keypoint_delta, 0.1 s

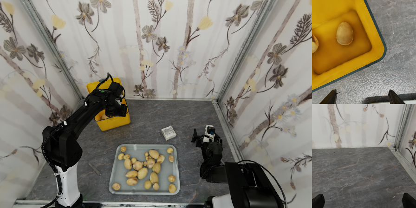R 282 672 406, 11 15 98, 99 -1 -11, 95. L -214 633 503, 4 94 33, 100 -2 -9, 64. Camera 803, 1 73 68, 100 -1 0

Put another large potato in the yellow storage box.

R500500500 L527504468496504494486503479
